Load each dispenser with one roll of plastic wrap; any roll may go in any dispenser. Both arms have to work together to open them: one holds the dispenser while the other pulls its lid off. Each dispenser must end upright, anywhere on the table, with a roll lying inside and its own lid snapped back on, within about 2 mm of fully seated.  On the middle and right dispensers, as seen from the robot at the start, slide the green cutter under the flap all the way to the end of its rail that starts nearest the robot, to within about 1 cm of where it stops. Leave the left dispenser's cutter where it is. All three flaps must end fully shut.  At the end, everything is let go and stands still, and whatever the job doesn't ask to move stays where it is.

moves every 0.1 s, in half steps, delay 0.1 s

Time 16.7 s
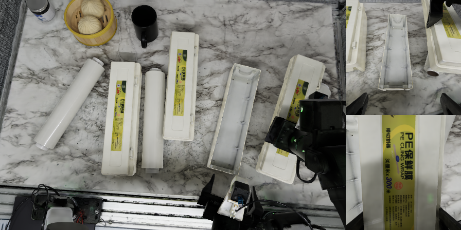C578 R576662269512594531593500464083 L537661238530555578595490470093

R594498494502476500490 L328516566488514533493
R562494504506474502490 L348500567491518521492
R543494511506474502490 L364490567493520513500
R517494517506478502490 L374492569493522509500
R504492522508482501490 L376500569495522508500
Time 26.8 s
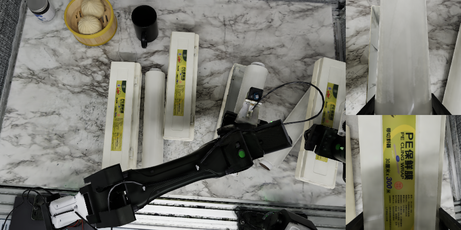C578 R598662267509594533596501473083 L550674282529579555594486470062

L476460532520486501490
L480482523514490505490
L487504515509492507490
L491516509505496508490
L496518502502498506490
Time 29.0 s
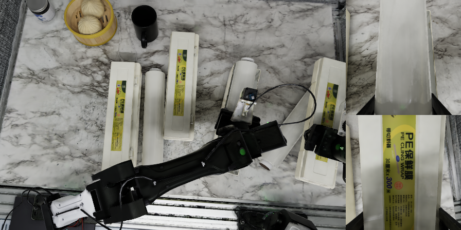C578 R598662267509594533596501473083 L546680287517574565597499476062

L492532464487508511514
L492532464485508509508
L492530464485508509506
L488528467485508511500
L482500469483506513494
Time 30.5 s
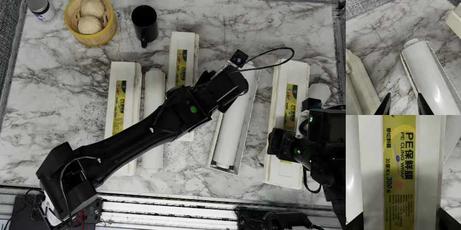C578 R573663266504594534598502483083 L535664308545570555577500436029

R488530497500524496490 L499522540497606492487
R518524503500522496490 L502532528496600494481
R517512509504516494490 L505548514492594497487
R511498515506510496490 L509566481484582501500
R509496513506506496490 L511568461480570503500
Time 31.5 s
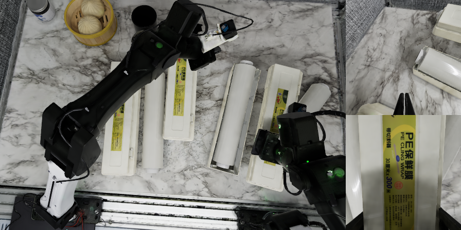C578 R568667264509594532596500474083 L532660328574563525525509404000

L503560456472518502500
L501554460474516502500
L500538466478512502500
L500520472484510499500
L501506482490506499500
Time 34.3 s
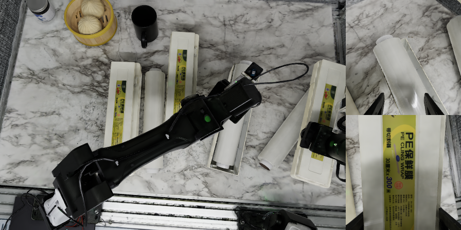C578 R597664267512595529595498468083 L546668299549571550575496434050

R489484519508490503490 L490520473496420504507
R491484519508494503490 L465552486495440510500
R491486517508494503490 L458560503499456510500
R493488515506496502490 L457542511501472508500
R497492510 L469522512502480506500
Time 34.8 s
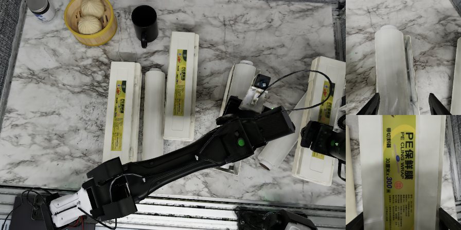C578 R597663268510594532596499472083 L551669292529571564594493466062

R498496504 L479510509504486504500
L481506509504490506500
L483506509504492506500
L482508507504492506500
L484508507502492504500
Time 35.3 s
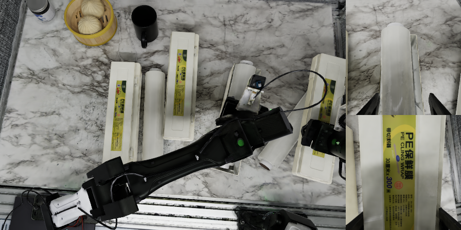C578 R597662269509594533596500473083 L550670293526571566595493470062

L488508505500494504500
L492508503
L494508500
hold
hold
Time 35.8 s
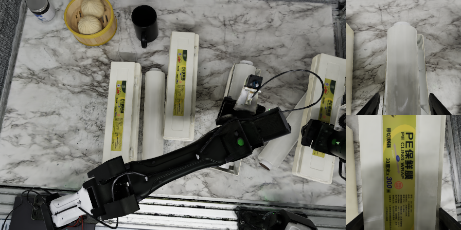C578 R597662269509594533596500473083 L548671294522571567596495474062

hold
L500512504500500502500
L500528506498500504500
L500534506
L502536504498500506500
L504528502
L506522502498502502500
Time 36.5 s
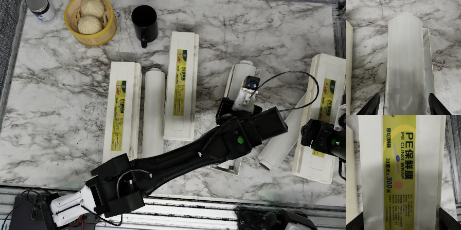C578 R596662269509594533596500473083 L547676294519572566597498474062

L506512500
L504512500
L510510495
L515508491500504500500
L517506491
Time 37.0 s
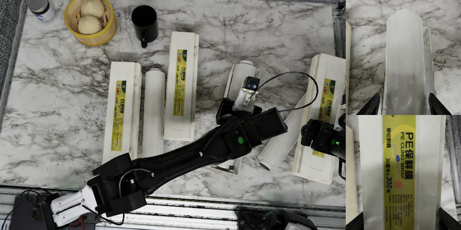C578 R596662269509594533596500473083 L547677294519572566597498474062

L519502489
L517500491
L514496493
L511492491
L511490491
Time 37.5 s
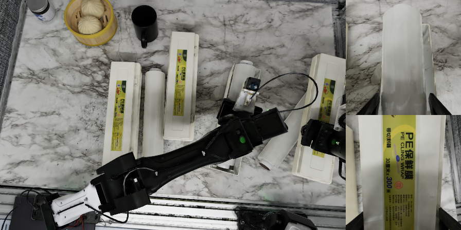C578 R596662269509594533596500473083 L548679295518573566597499474062

L511490491
L511488491
L512490493
L510492493
L506498496
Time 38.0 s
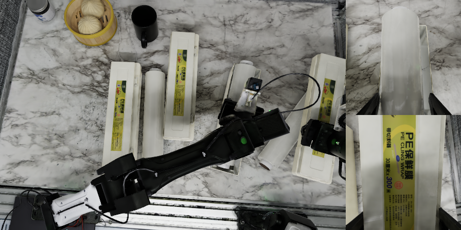C578 R596662269509594533596500473083 L549678294519573566596499474062

L504500498
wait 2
L504502498
L504504498
L506506498500502498500
L508506497
L506512498
L506516498500502500500
L506520498
L506524498498502502500
L506528498
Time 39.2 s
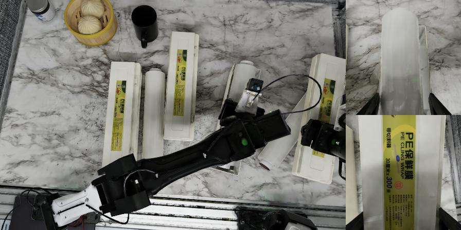C578 R596662269509594533596500473083 L549678294519572567597499474062

L506530498
L506524498496504500500
L508516495496504498500
L508514495496504498500
L508514495496504498500
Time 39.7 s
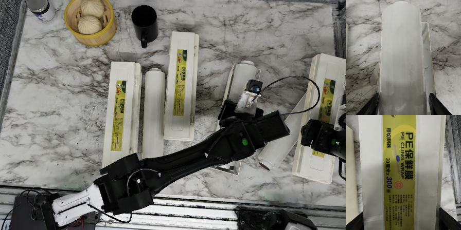C578 R596662269509594533596500473083 L549680294517572567597502474062

L508514495496504498500
L508514495496504498500
L508514495496504498500
L506514496496504498500
L504512498
L502508498
L498504498
L498502500
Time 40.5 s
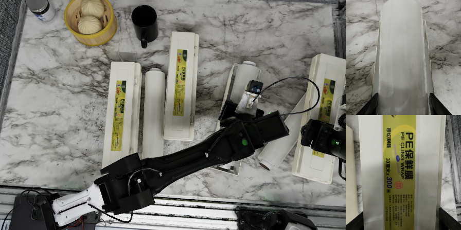C578 R596662269509594533596500473083 L550681294519572566596500473062

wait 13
L498500500498500500483
L498500500498500500483
L496490504496500500484
L497482508492500503484
L496472506488500503484
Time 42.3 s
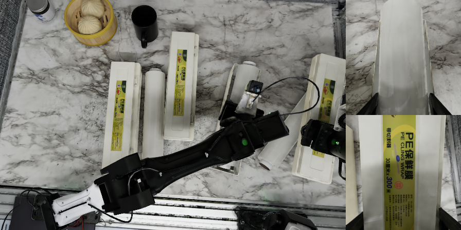C578 R596662269509594533596500473083 L550681294519573566596500473062

L496464504486500503490
L494460494490500503490
L495456486
L492458478
L491460479
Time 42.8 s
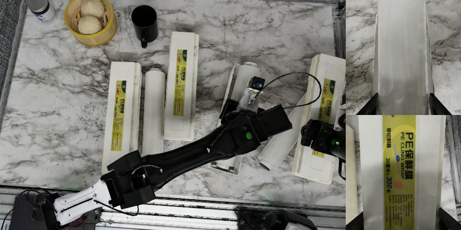C578 R596662269509594533596500473083 L550682293517579559596501471062

L490462473502496496490
L488466467
L488472467
L490478471502498498490
L489486481500496500490
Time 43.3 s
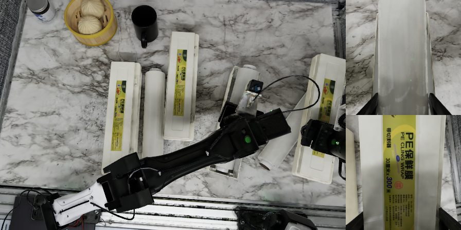C578 R596662269509594533596500473083 L549682291517579559596500471062

L487496489
L487494489
L487494489
L487494489
L487494489
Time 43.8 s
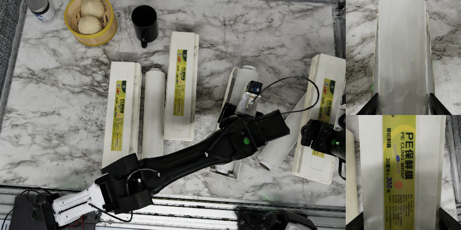C578 R596662269509594533596500473083 L549682291518579559596499471062

L487494489
L487494489
L487494491
L487494489
L496480494498496502490
L502466500496498500490
L504452502492498501490
L502438502490498501490
L498432500492498497490
L492430501494498494490
L484440503
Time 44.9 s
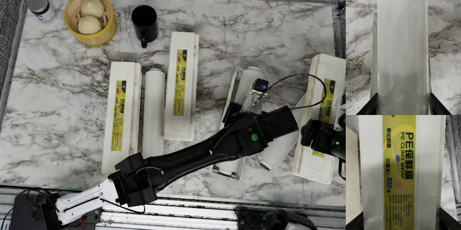C578 R596662269509594533596500473083 L552680289517584552595499470062

L489446509504494496490
L493446519510492493490
L498436524513492491490
L502422528517492487490
L502418528517492485490
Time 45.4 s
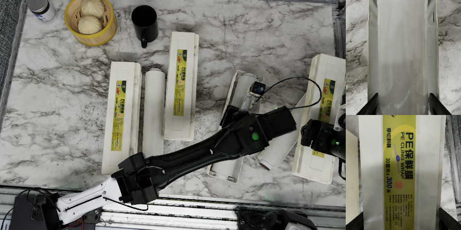C578 R596662269509594533596500473083 L550684286513588546595502468062

L502420530517492485490
L502420530517492485490
L502420528517492485490
L502424526517492487490
L502432522515494487490
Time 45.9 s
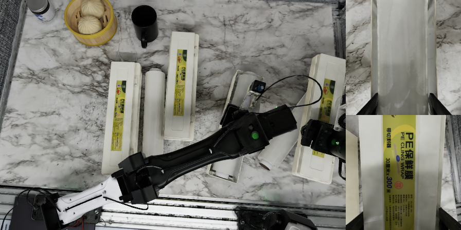C578 R596662269509594533596500473083 L550682287514587547595501469062

L503438516513496489490
L505452510509496491490
L504478506506498494490
L504504500
L500530496496502506490
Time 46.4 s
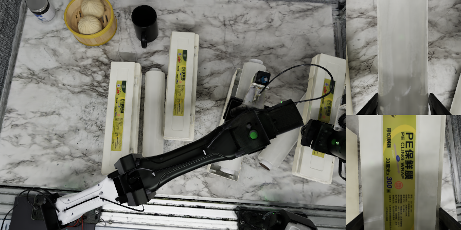C578 R596662269509594533596500473083 L550670290519582554596496472062

L502530494496502506490
L504524496
L504528496
L502530496496502504490
L502528496496502504490
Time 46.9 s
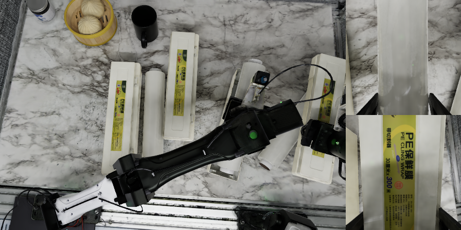C578 R596662269509594533596500473083 L550671290518582554596497472062

L502520496
L504514496
L504510496
L504504498
L504496498
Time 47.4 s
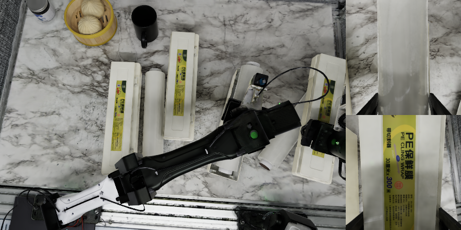C578 R596662269509594533596500473083 L550674290516583553596499472062

L502494498
L502494498
L501494488498502500490
L500494476
L496498470496502502490
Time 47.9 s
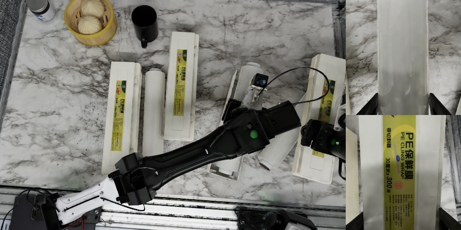C578 R596662269509594533596500473083 L550674290517583552596498472062

L492500464494500502490
L491484463
L494466466498498494490
L496456476499498490490
L499454484499498488490
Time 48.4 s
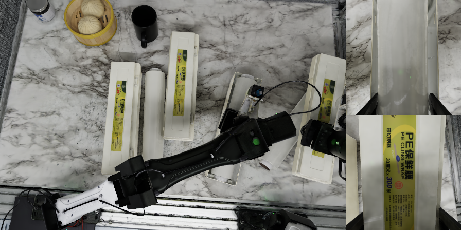C578 R596662269509594533596500473083 L548683284511587548595504471062

L498466494499498490490
L494476500497496492490
L494484502497496492490
L496488500497498492490
L496488498498498494490
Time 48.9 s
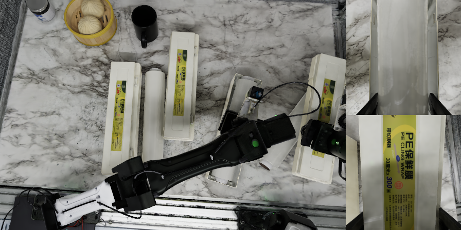C578 R596662269509594533596500473083 L548683283513587548596502471062

L496488498
L496488498
L496488498
L496488500
L496486498
L496488498
L496488498
L496488500
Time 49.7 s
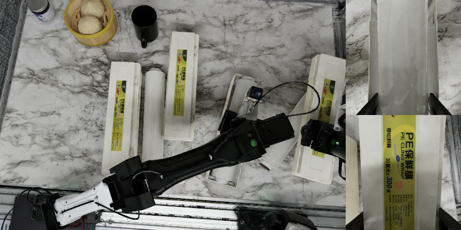C578 R596662269509594533596500473083 L548683283514587547596500471062

L496488500
L496488500
L496488500
L496490502
L496490502
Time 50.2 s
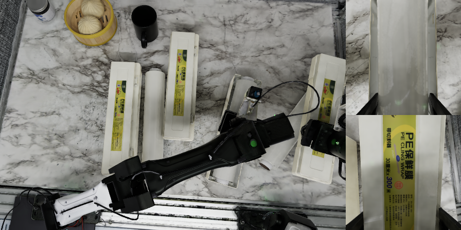C578 R596662269509594533596500473083 L548683283515587546596499472062

L496492502
L496496502
L498498502
hold
hold
L498500502500500500514
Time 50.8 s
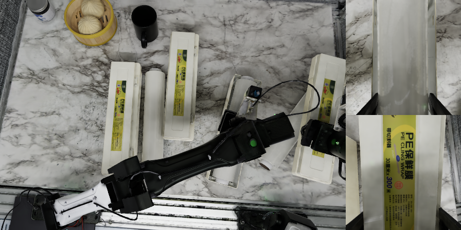C578 R596662269509594533596500473083 L548682283515587546596499472062

L500500502500500500508
L500498502500500500506
L498516500
L494512496497500510494
L492496495495500514494
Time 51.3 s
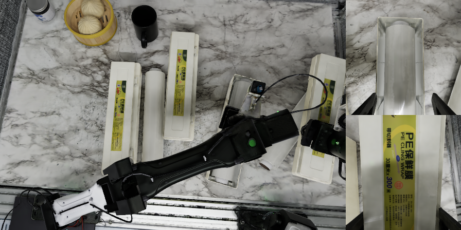C578 R596662269509594533596500473083 L549674284520585549596493472069

L488470501501522510493
L476484506503542514500
R459502485 L453544523506560522486
R420506467 L471546548508570505488
R388508452 L486544565513578491482
